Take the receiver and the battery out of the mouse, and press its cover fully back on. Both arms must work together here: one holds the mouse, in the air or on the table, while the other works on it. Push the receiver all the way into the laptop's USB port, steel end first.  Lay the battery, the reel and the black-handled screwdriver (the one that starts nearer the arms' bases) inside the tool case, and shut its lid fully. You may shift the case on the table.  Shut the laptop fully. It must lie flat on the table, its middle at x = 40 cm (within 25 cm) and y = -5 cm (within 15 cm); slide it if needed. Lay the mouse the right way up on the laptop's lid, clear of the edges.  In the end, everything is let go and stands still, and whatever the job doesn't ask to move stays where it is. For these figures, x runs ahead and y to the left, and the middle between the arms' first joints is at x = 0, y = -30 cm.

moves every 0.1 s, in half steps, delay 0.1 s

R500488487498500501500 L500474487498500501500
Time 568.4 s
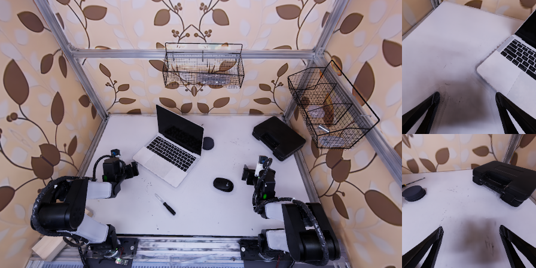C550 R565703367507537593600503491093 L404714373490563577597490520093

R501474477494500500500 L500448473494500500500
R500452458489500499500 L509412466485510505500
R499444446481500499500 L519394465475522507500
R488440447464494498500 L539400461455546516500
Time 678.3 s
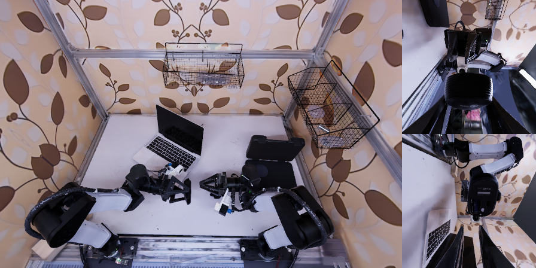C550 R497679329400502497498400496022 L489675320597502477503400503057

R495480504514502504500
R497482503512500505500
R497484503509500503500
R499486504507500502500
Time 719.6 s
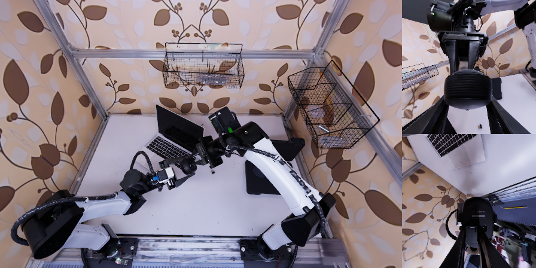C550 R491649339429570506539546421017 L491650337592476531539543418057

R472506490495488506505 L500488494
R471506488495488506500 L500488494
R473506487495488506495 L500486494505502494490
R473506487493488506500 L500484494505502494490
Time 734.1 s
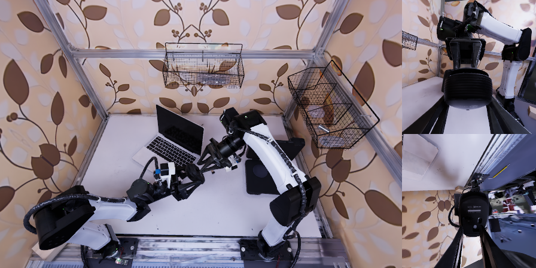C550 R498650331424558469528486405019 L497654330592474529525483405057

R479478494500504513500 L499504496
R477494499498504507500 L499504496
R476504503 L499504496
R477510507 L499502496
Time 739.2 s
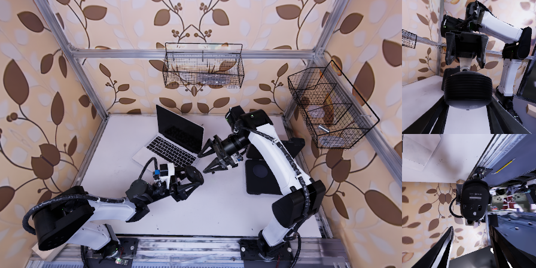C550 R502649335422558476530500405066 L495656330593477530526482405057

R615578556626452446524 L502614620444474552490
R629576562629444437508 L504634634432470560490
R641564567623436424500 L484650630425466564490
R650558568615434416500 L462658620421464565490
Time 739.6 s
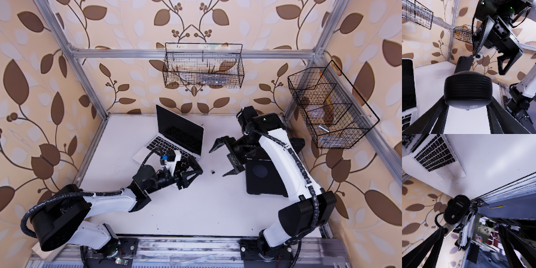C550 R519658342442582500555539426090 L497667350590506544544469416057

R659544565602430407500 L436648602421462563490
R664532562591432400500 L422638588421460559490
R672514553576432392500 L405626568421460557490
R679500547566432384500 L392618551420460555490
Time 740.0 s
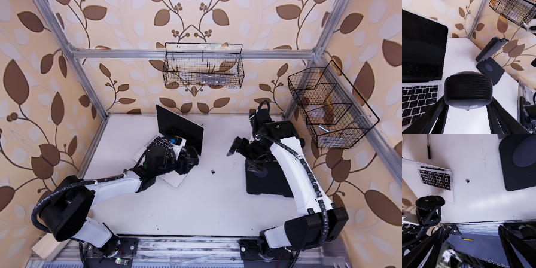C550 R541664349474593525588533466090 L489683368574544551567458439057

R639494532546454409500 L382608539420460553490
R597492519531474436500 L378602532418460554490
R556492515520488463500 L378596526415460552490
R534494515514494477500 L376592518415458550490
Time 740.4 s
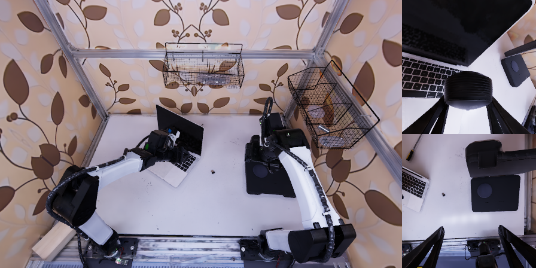C550 R556664351499593537599506488090 L475693380551574543586460468057

R523494514512498486500 L368584499413458551490
R517494514511500488500 L363576482410458550490
R517494514512502490500 L357560461408460548490
R514494512512504490500 L354548445405460547490
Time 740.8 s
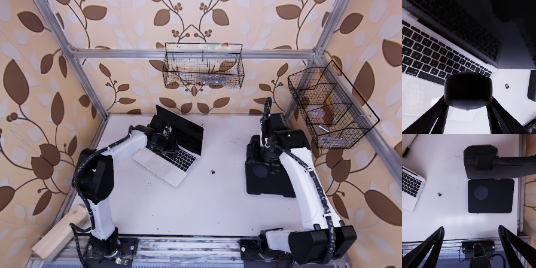C550 R558664351501593538600503491090 L460702388528594522596472499057

R512494511510504493500 L352534423403462546490
R507494508507502496500 L353522406400462544490
R504496505 L385516423424470533490
L415512446446478522490
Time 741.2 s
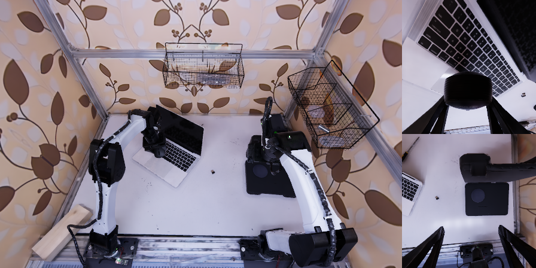C550 R559663353505591542599500490090 L442706389511599493597491523057

L448506453465488515490
L468502455474494510490
L476502453476494509490
L477502457478496509490
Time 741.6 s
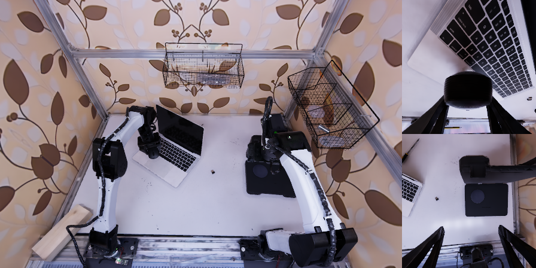C550 R560663353505591542599500489090 L438706388508599486596496526057

L478502461479496508490
L478504463481496508490
L480504466483496505490
L483504472485496505490
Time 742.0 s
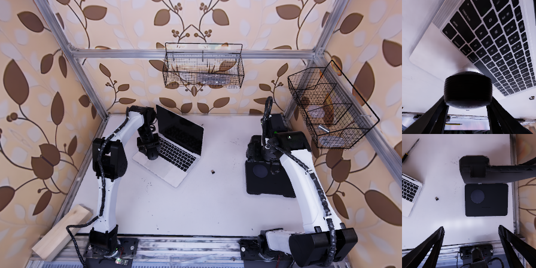C550 R560663353505591542599500489090 L437706385507598483596498527057

L487504479488498503490
L494504485492498502490
L500502492
hold
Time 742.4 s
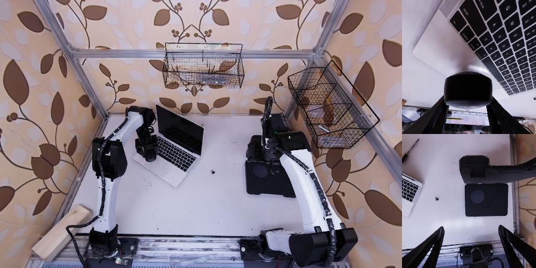C550 R560663353505591542599500489090 L435706383505597478596501529057

hold
hold
hold
hold
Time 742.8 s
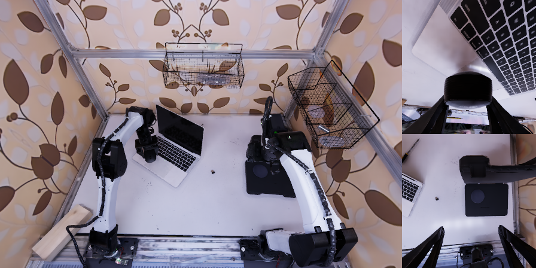C550 R560663353505591542599500489090 L435707382505597477596502529057

L501496502
L501496504
L501496504
R502494522496500501500 L501496504
R504488547490500501500 L501496504
R508488575484498501500 L501496504
R510492589482498501500 L501498504
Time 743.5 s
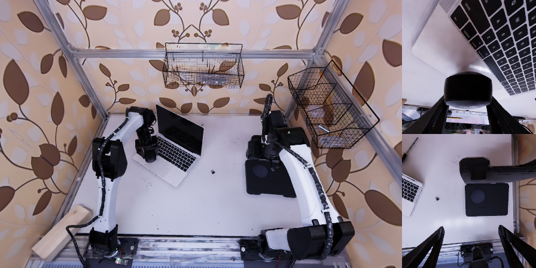C550 R560662358504592538599500489090 L435707382505597477596502529057

R509498564484496501500 L501496504
R509506560482496501500 L501496504
R512512561482494501500 L501496504
R511512557484496503500 L501498504
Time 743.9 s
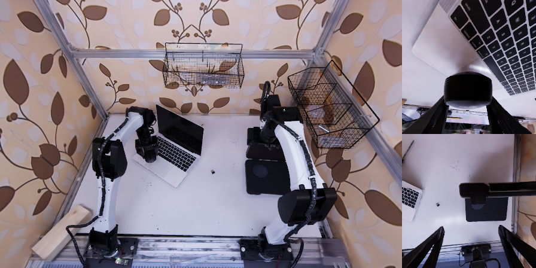C550 R562662371503595530599500488090 L435707382505597477596502529057

R513528559484496503500 L501498504
R513530552486496502500 L501498504
R515526556488498503500 L501498502
R512522540490498503500
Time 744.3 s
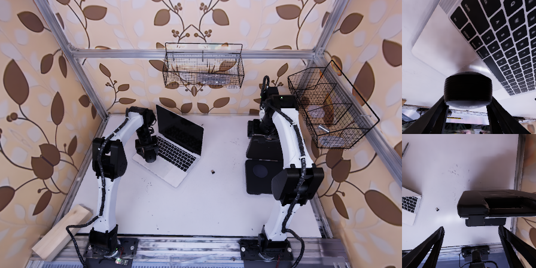C550 R564666381503597524599500488090 L435707383505597477596502529057

R507524523490498501500
R501526512490496501500
R501530512490496501500
R500532515490496501500
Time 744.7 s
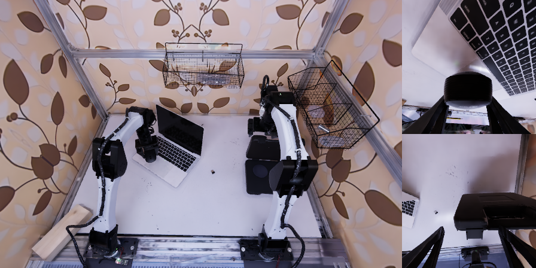C550 R565669383502598520599501488090 L435707383505597478596501529057

R501528512492498500500
R501524510494498500500
R501522510494498502500
R501524510494498500500
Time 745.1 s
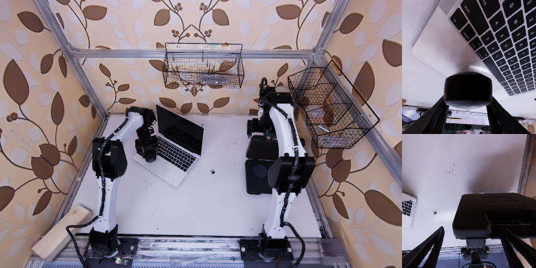C550 R565672384501598518599501488090 L435707383505597478596501529057

R501528512492498500500
R503528510494498500500
R503524510494498500500
R502518508
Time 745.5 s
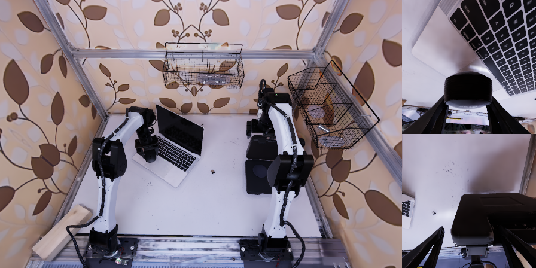C550 R565675385501599515599501488090 L435707383505597478596501529057

R502516508
R502516508
R502516508
R502514508
R502514506
R502512506
R501504504
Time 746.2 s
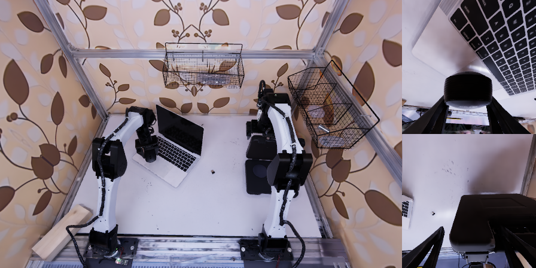C550 R565677386501599513599500489090 L435707383505597478596501529057

hold
R501496502
hold
hold
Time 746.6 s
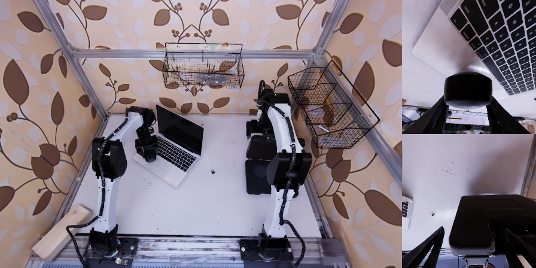C550 R565677386501599514599500489090 L435707383505597478596501529057

R500498500500500500495
R500500500500500500495
R500500500500500500492
R499502498498500501492
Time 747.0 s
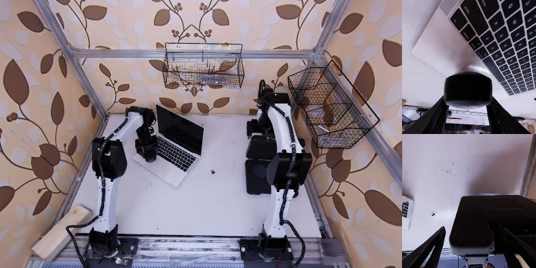C550 R565677386501599514599500489083 L435707383505597478596501529057

R499502498498500501492
R499502498498500501492
R499500498500500500492
R499500498500500500492
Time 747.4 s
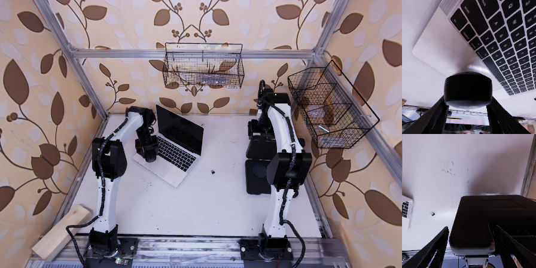C550 R565677386501599514599500489071 L435707383505597478596501529057

R499500498500500500492
R499500498500500500492
R499500498500500500492
R499500498500500500492
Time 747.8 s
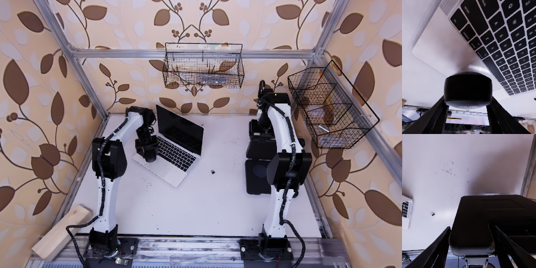C550 R565677386501599514599500489066 L435707383505597478596501529057

R499500498500500500495
R499500498500500500506
hold
hold
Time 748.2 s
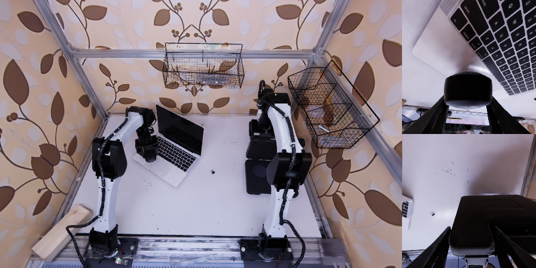C550 R565677386501599514599500489066 L435707383505597478596501529057

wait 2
R498500471515500500500
R494500445530500497500
R493506427543500496500
R493510427546502495500
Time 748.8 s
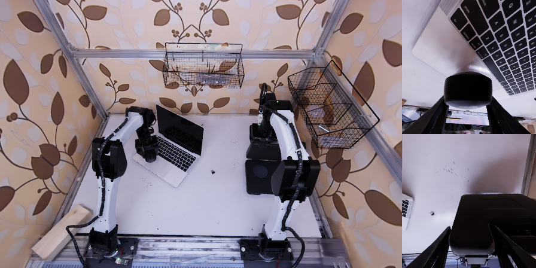C550 R565677377501597526600502490066 L435707383505597478596501529057

R493516440550504493500
R494520445552504493500
R494524452552506493500
R494528452552506493500
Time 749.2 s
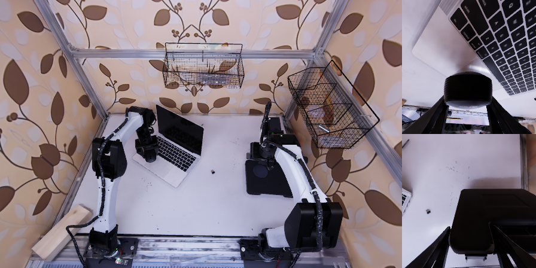C550 R563681364503587550600501492066 L435707383505597478596501529057

R493534456553506495500
R492534461555504496500
R494540464551504495500
R494542466549504496500
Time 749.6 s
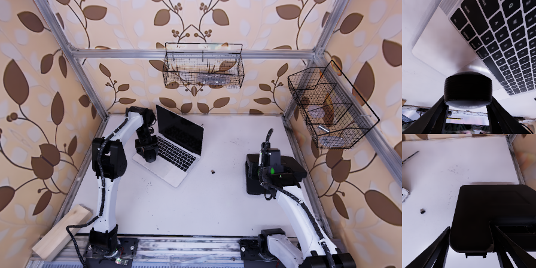C550 R562689353506570571600501491066 L435707383505597478596501529057

R494548473534504496500
R495550475522504498500
R498534486512504499500
R499534488
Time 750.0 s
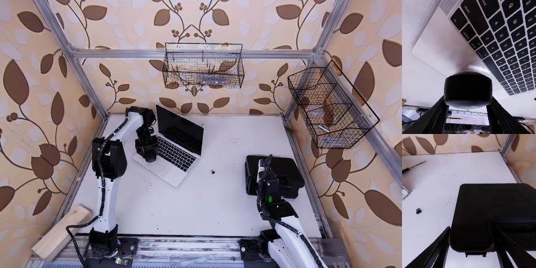C550 R561696348508556582600500491067 L435707383505597478596501529057

R499536488
R500540485
R500542485
R500538485494502502500
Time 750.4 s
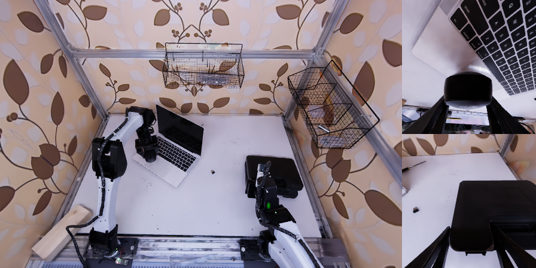C550 R561700347508554584600500490067 L435707383505597478596501529057

R499530490494502502500
R499526490494502502500
R500524492494502502500
R500526492
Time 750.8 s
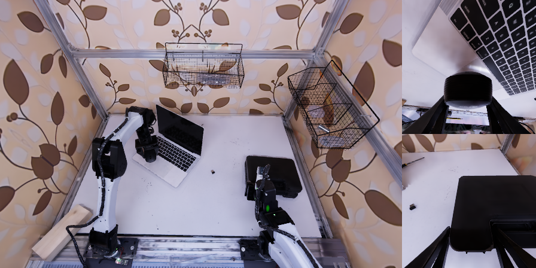C550 R561703346508555583600501490067 L435707383505597478596501529057

R500526492
R500522494
R498516494
R499510496
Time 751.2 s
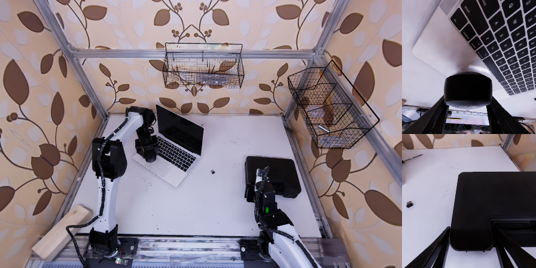C550 R561706346508555583600500491067 L435707383505597478596501529057

R499508496
R499508496
R499508496
R501506498
R501506498
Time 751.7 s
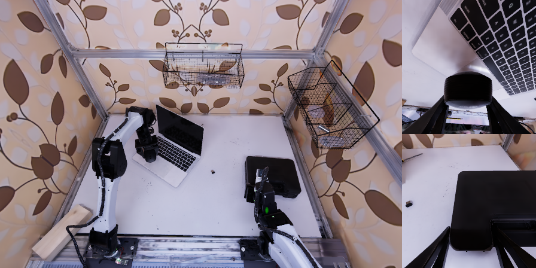C550 R561706345508556583600500490067 L435707383505597478596501529057

R501504498
hold
hold
hold
R499502498498502501522
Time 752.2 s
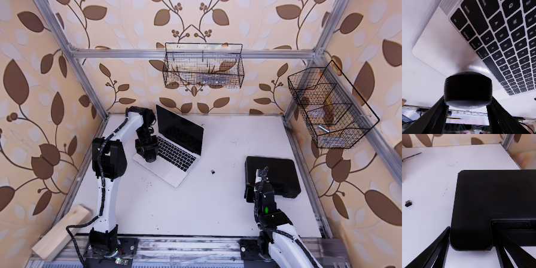C550 R561706345508556582600500490067 L435707383505597478596501529057

R499502498498502501522
R501494504502500499514
R501482510510500499500
R500478515510498499500
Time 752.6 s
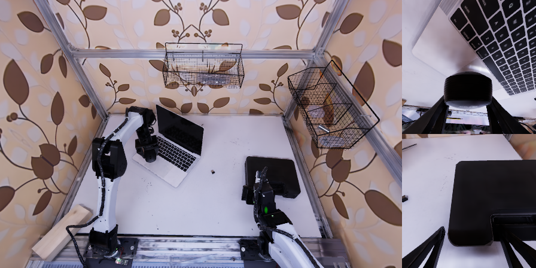C550 R561709343508560579599501489087 L435707383505597478596501529057

R500480513510498499500
R500484513508498498500
R499486511508498498500
R500488508506498498500
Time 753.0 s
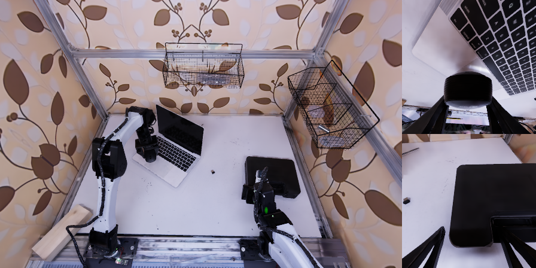C550 R561708345508558581599501490087 L435707383505597478596501529057

R499492504
hold
hold
hold
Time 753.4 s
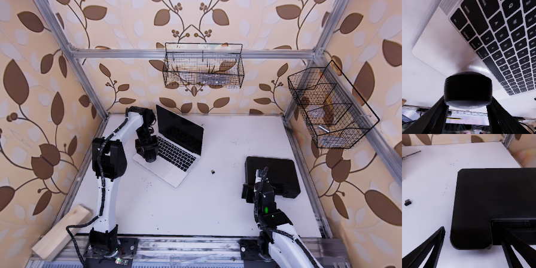C550 R561707345508557582600501490087 L435707383505597478596501529057

R500476494498500501500 L501516496
R500454487496502499500 L502534491
R486432494491492498460 L503546491500502500490
R469424501484484496460 L506548498
R439458518467470493460 L509538508508502498490
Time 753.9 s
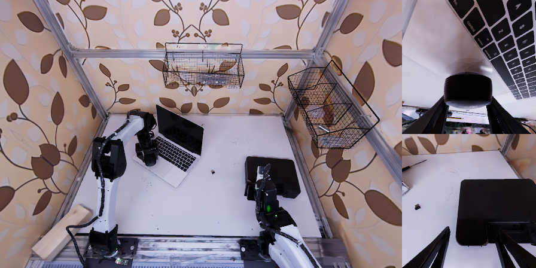C550 R559694346506554584600501492049 L434714379505596474596503529057

R413494530453458491478 L510528512510502499490
R394526542447450489487 L508520514508502500490
R385536547449448490500 L506516515508502500490
R375542550454448493500 L504520513
